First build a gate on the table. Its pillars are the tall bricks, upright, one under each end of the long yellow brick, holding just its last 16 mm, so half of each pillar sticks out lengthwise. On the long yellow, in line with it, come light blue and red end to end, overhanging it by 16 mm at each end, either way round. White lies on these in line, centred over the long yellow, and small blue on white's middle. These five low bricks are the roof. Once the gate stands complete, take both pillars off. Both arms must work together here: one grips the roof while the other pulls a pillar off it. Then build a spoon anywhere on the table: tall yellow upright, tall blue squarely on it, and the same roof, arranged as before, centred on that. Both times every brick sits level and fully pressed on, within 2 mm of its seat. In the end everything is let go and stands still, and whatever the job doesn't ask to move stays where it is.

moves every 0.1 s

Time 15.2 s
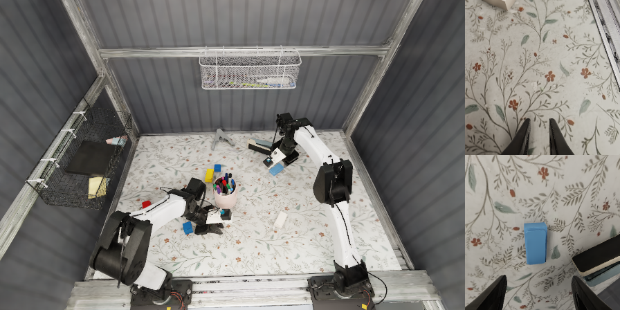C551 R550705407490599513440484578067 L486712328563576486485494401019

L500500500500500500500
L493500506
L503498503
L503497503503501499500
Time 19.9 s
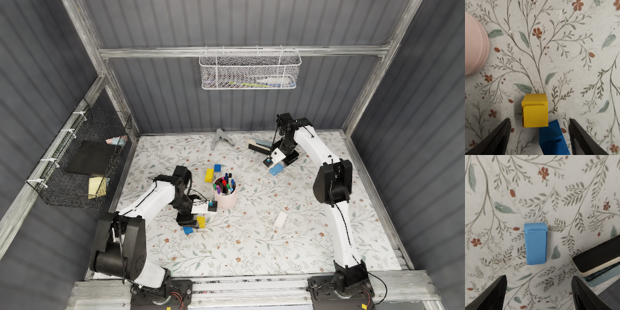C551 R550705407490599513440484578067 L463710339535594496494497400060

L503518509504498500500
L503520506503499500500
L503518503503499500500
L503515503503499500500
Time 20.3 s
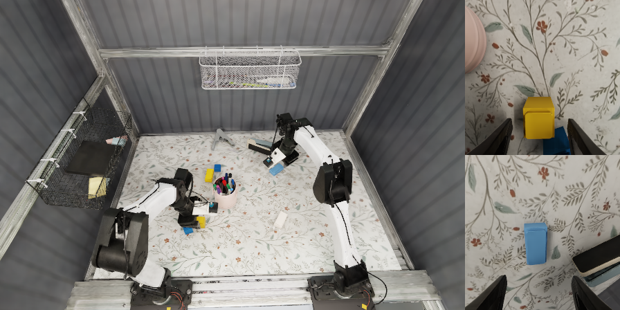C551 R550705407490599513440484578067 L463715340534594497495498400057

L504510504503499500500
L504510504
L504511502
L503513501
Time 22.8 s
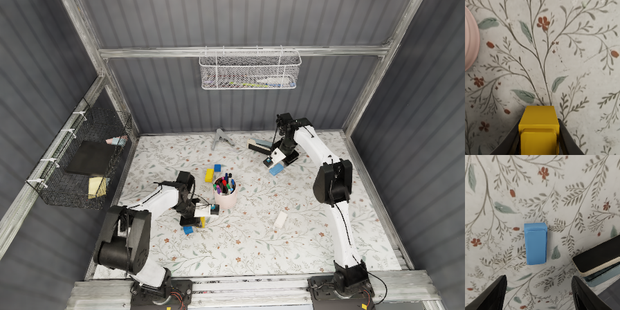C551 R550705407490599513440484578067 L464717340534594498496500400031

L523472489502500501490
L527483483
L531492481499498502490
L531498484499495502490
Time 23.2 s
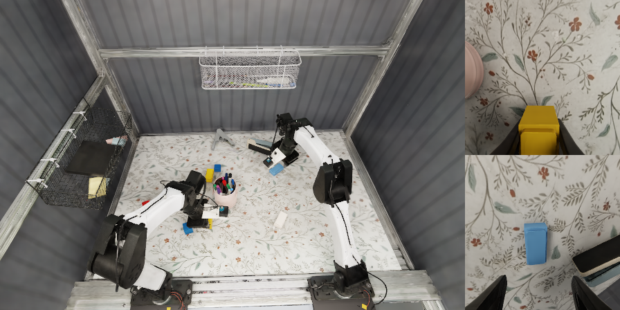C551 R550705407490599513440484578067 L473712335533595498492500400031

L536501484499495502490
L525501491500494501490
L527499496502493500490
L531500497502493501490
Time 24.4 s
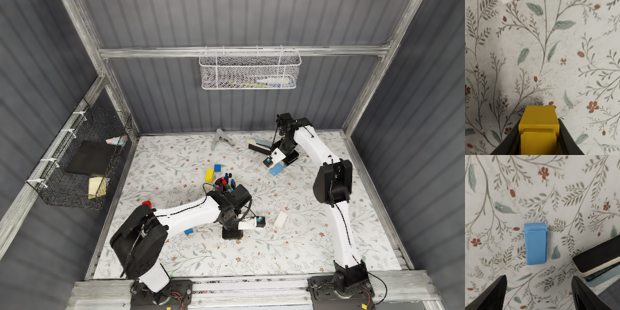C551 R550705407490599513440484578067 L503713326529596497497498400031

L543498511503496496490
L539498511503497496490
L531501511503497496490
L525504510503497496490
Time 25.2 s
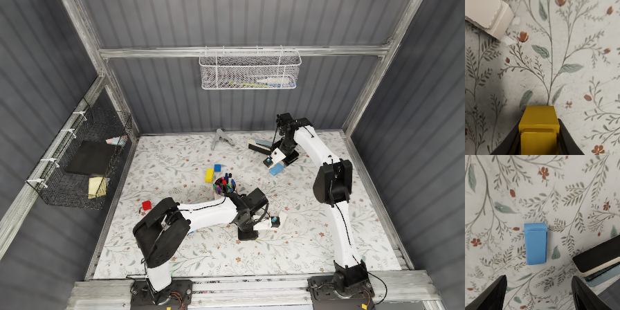C551 R550705407490599513440484578067 L515718327530595498501497400031

L514500509503499496490
L512502508503499496490
L511505508503500497490
L509508506503500498490
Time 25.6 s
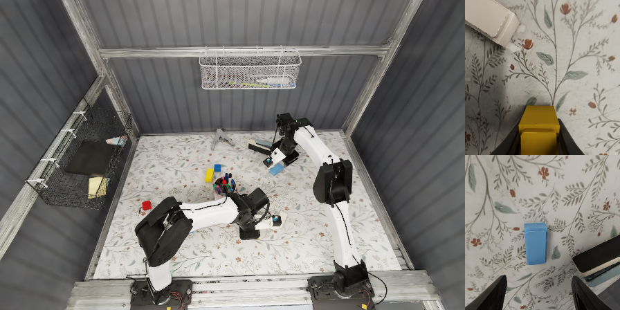C551 R550705407490599513440484578067 L517719328532595499501498400031

L507507505502500498490
L506504504
L505503504
L504503504
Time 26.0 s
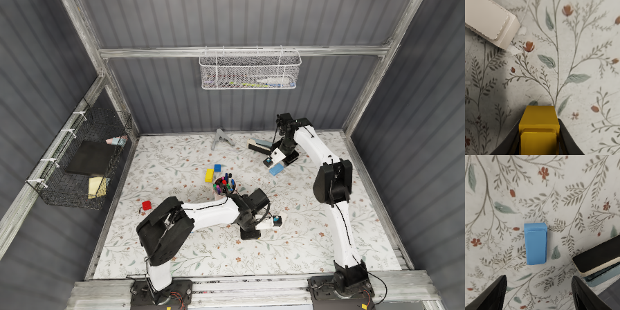C551 R550705407490599513440484578067 L518719329532595500501499400031

L504503503
L503503503
L503503503
L502502502
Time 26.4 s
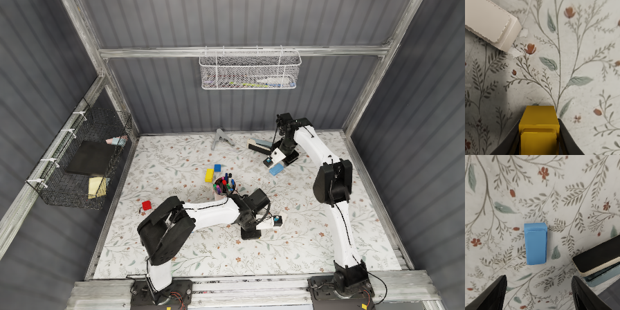C551 R550705407490599513440484578067 L518720329533594500501500400031

L501501501
hold
hold
hold
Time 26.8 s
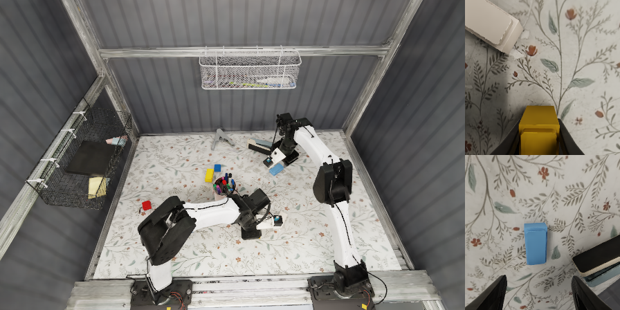C551 R550705407490599513440484578067 L519720329534594500501500400031

L499500500500500500530
L499500500500500500530
L499500500500500500520
hold
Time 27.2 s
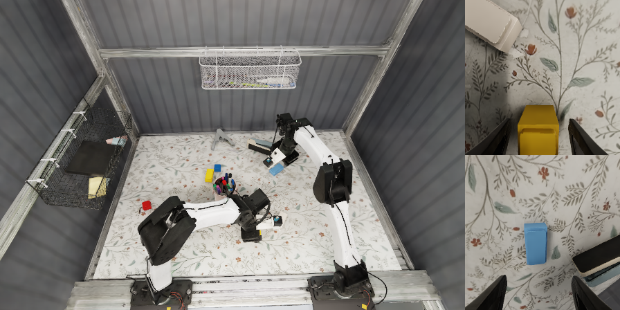C551 R550705407490599513440484578067 L518720329533594500501500400059

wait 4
L499484500
L497469500
L484462501500498502500
L474457504502496502500
L469464502501496502500
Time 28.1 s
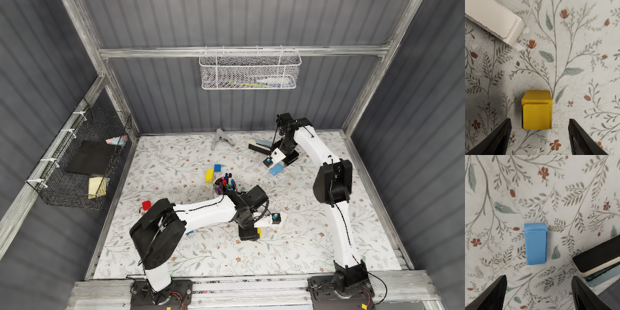C551 R550705407490599513440484578067 L515712329532595501503500400059

L460477501500494504500
L453490498499494506500
L447497495499494508500
L460496496499497506500
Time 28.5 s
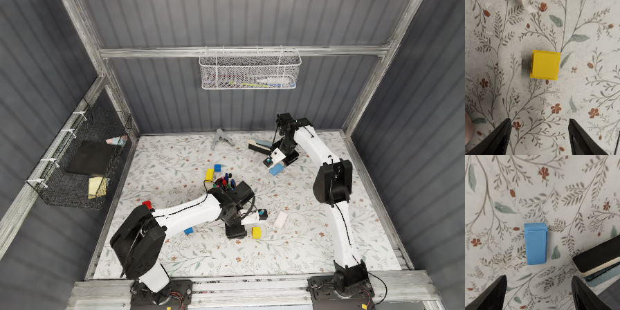C551 R550705407490599513440484578067 L501709329527596502511499401059

L463494498500497506500
L461494498500497506500
L452495497500496507500
L461494497500497505500
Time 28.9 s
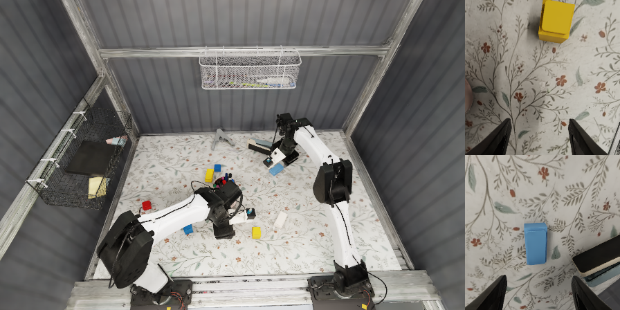C551 R550705407490599513440484578067 L490709329522598504517500401059

L462494499499498505500
L460496501499498506500
L452497502498497508500
L462496500499499506500
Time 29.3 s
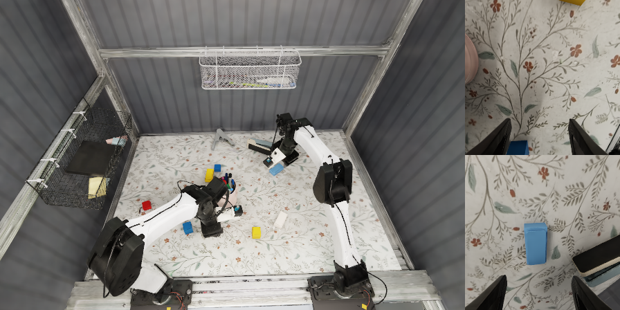C551 R550705407490599513440484578067 L478708331517599504523500403059

L462495501498500507500
L460496502498500507500
L455496504498498508500
L463496501498499507500
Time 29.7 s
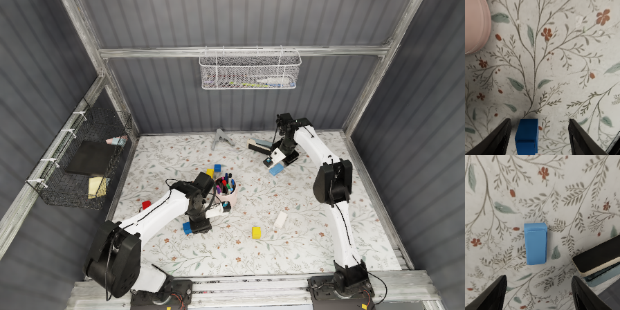C551 R550705407490599513440484578067 L467708334511599504527501404059

L468495499498501506500
L472496497497501506500
L473495498498500505500
L477495498498501505500
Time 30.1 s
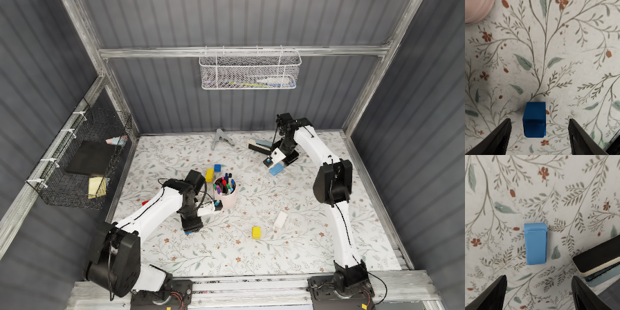C551 R550705407490599513440484578067 L459708335506600502529501404059

L481495498498501504500
L484495498498501503500
L486494498499501503500
L487494498499501503500
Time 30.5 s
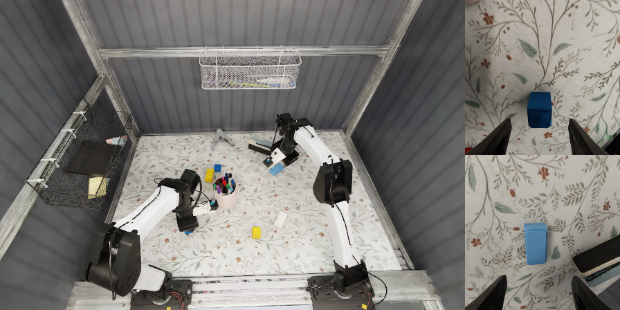C551 R550705407490599513440484578067 L455709335503600502530501404059

L488494498499500503500
L487494498
L490494498
L493494498
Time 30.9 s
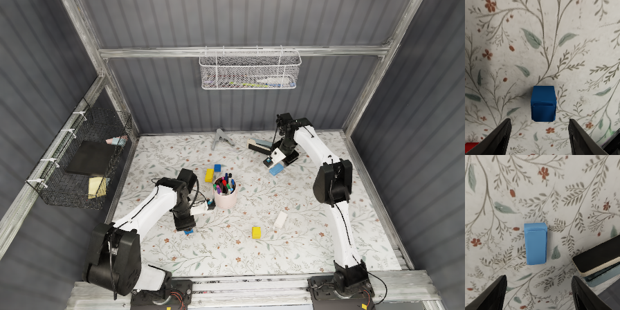C551 R550705407490599513440484578067 L452709336501600502531501405059

L496494497
L497494497
L497494497
L497494497
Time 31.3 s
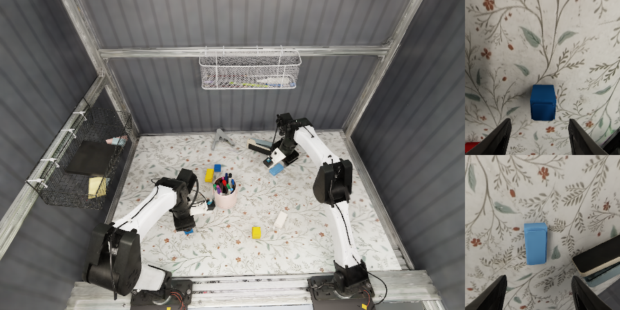C551 R550705407490599513440484578067 L451709335501600501530501405059

L497494498
L499494499
L500496501
L500498501
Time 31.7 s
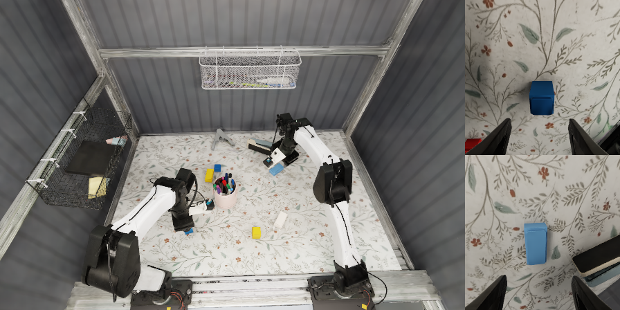C551 R550705407490599513440484578067 L451707335500600501530501404059

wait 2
L501511501
L501520501499500500500
L501522500
L500525499
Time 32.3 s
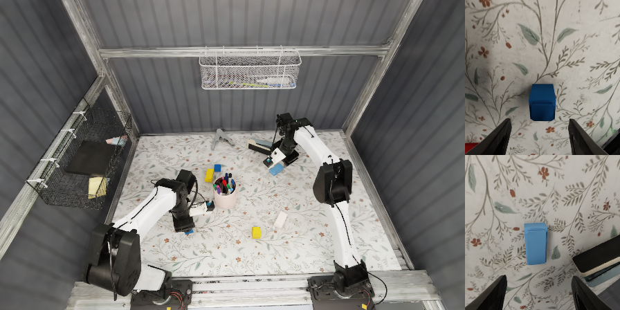C551 R550705407490599513440484578067 L451710335500600501529501404059

L500525499
L500524500
L500522499
L500520500
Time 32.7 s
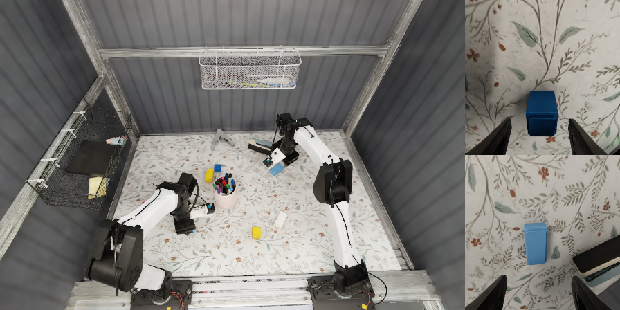C551 R550705407490599513440484578067 L451715335500600501529501404059

L500516500
L500516499499499501495
L500517498499499501495
L500518496
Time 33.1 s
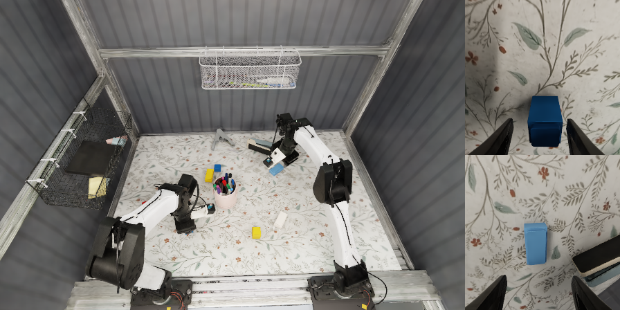C551 R550705407490599513440484578067 L451717336500600502529502404055

L500517496
L500513497
L500511497
L500510496
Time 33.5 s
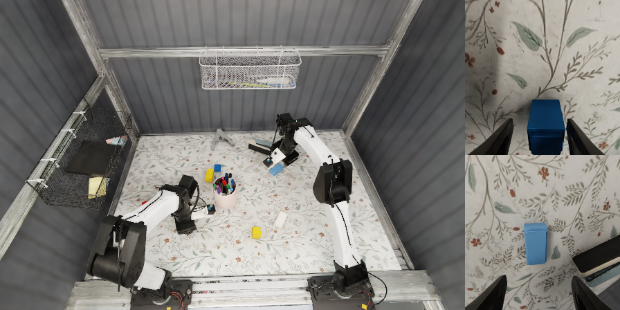C551 R550705407490599513440484578067 L451718336500600502529502404055

L500510495
L500510495
L500508495
L500504498
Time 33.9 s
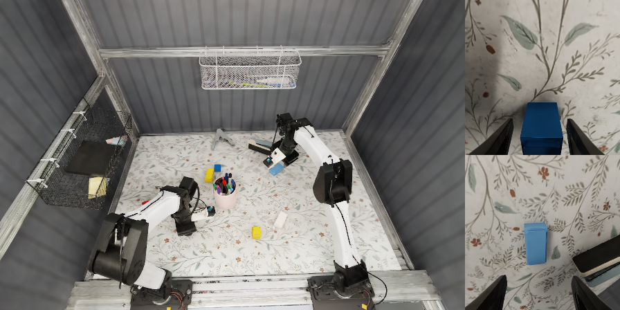C551 R550705407490599513440484578067 L451720335500600500530500405055

hold
hold
hold
hold
hold
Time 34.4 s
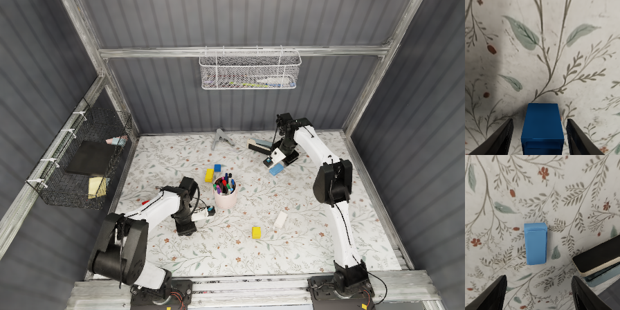C551 R550705407490599513440484578067 L451721335500600501531501405055

L500500499500501500463
L500500499500501500463
L500500499500501500481
L500500500500501500488
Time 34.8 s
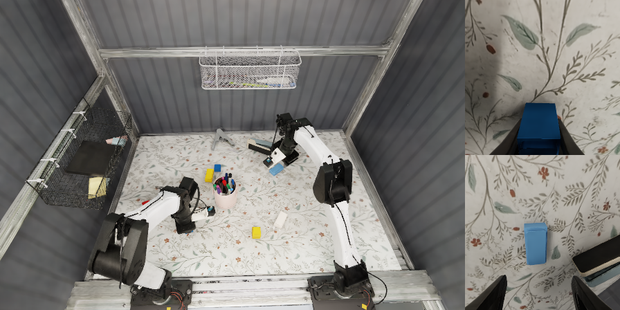C551 R550705407490599513440484578067 L451721335500600500531500405031

L500500500500501500488
L500500500500501500488
L500485500
L500470500
L514467494
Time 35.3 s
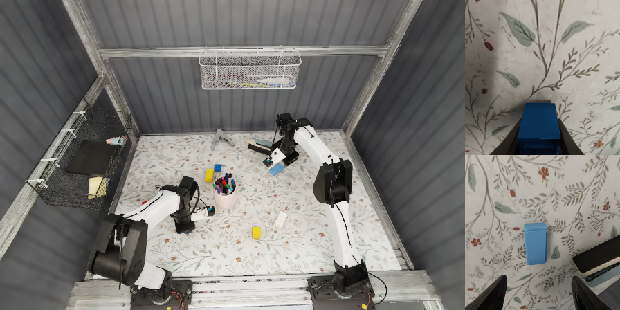C551 R550705407490599513440484578067 L451718335499600499530500405031

L528469491501502500490
L534479484
L536487485498500501490
L537490492499498501490
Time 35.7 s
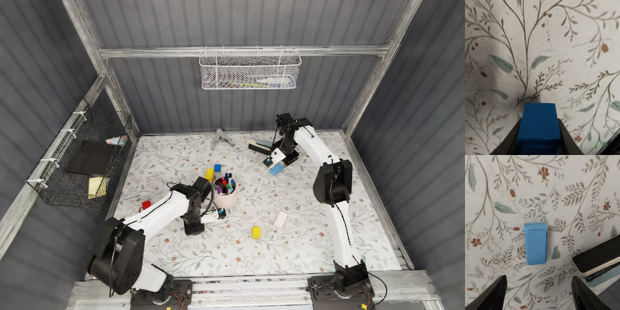C551 R550705407490599513440484578067 L462713330499600499523499403031

L542492497500499501490
L531495500500497501490
L531495500501498501490
L534494500501500500490
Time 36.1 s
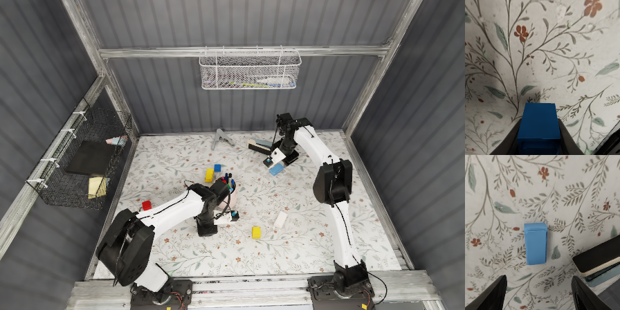C551 R550705407490599513440484578067 L473713329497600499520499402031

L543494500501503500490
L533494501
L533495503501503499490
L534495503501505498490
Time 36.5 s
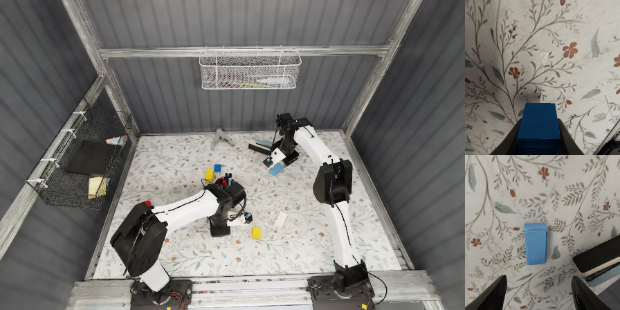C551 R550705407490599513440484578067 L484712329497600499514500401031

L540495504501508498490
L534495503501507498490
L527499505500506498490
L521503505500505498490
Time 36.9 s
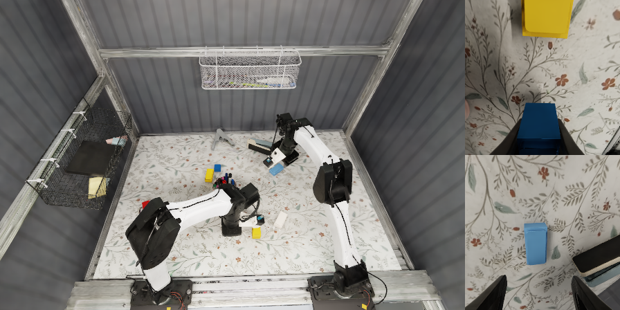C551 R550705407490599513440484578067 L494713329498600500506500400031

L520505506500504498490
L520504506500504498490
L519501506501504497490
L516498506501503496490
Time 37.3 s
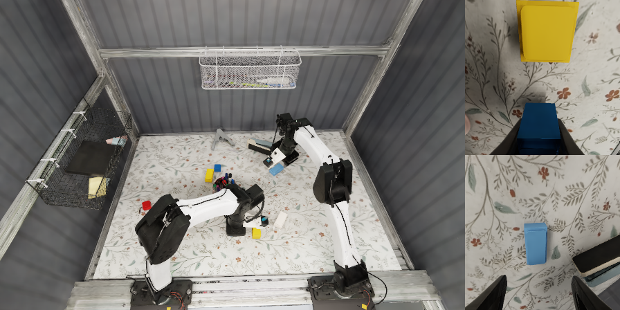C551 R550705407490599513440484578067 L497716330497600499502499400031

L512500504501502497490
L512502504501501497490
L512504503501501497490
L512505503
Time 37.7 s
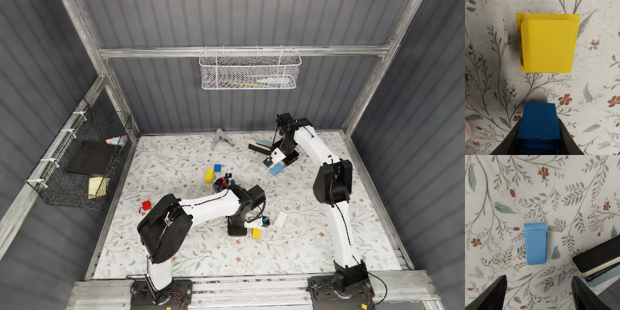C551 R550705407490599513440484578067 L499717330498600500501500400031

L510504503
L508503502
L506501501
L505500500
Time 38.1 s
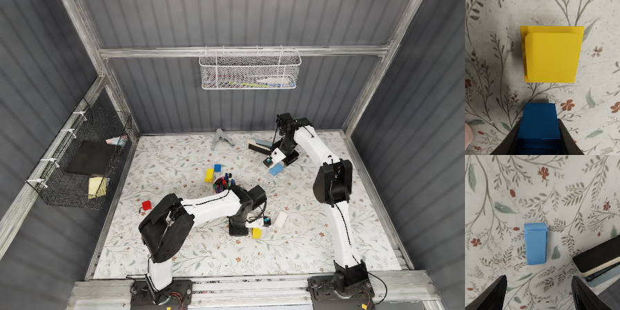C551 R550705407490599513440484578067 L500718331499600501501501400031

L505500500
L504500500
L504500500
L504499501
L504499501
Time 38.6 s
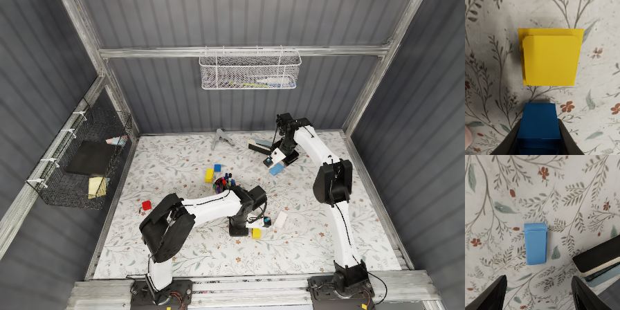C551 R550705407490599513440484578067 L500718331499600501501501400031

L503498501
L503498501
L502498501
L501498500
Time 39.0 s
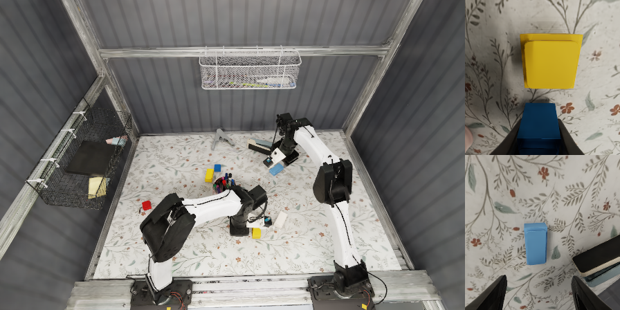C551 R550705407490599513440484578067 L501718331499600500501500400031

L501499500
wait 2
L501502499
L502504497
L502506496501499500490
L501508494
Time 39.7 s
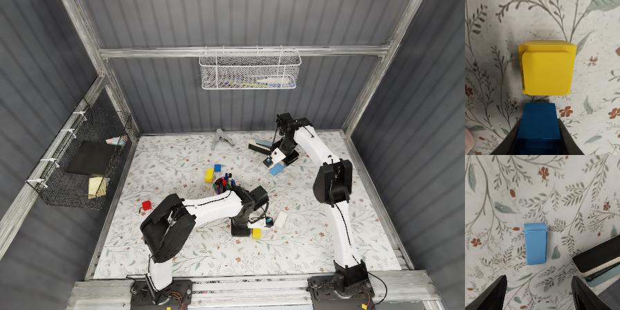C551 R550705407490599513440484578067 L503718331501600501500501400031

L499509495501498501490
L496508496500498502490
L494507497500498502490
L493506498500498503490
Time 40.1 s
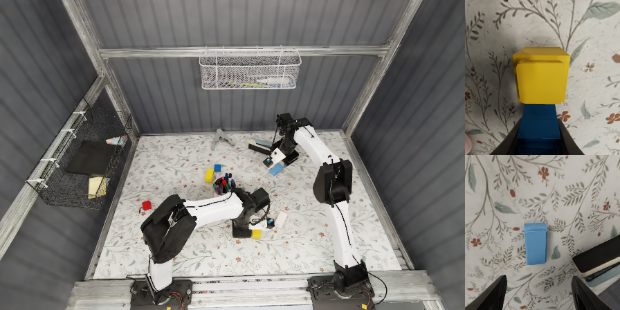C551 R550705407490599513440484578067 L504719330502600502501502400031

L493506498500498503490
L493506498500498503490
L494505498
L495504499
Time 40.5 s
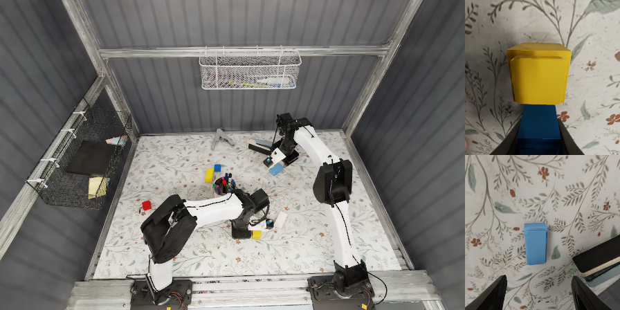C551 R550705407490599513440484578067 L503720329500600501502501400031

L497502500
L499501501
hold
hold
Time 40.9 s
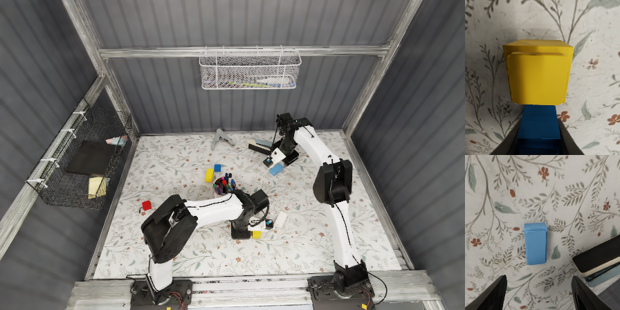C551 R550705407490599513440484578067 L502720329499600502503502400031

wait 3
L500501500500500499490
L500504500500499498490
L500504500
L499502500
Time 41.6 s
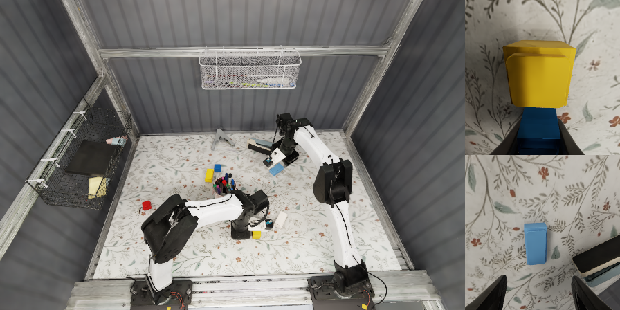C551 R550705407490599513440484578067 L502721329500600502503502400031

L498502499
L498502499
L498502499
L498502499
L498502499
L498502499
L498502499500499500530
L498502499500499500530
L498501500500499500520
